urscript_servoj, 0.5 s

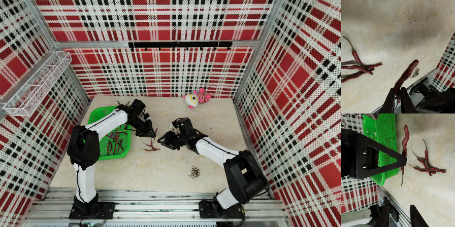R joints 30 87 50 -7 -38 52, 290 -21 146, 20 82 -54, -1 -55 -84, 26. L joints -25 117 95 -55 37 -33, 354 28 114, -10 -62 -78, 10 -79 61, 7. Camera -127 -70 878, 64 0 -77, 0 -100 0
servoj([0.5217, 1.5180, 0.8812, -0.1203, -0.6659, 0.9156]) # right
rq_move(178) # right
servoj([-0.4387, 2.0439, 1.6646, -0.9670, 0.6488, -0.5816]) # left
rq_move(233) # left

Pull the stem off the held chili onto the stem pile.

servoj([0.5232, 1.5267, 0.8467, -0.0448, -0.6553, 0.9537]) # right
servoj([-0.4312, 2.0422, 1.6720, -0.9677, 0.7224, -0.4955]) # left
rq_move(241) # left
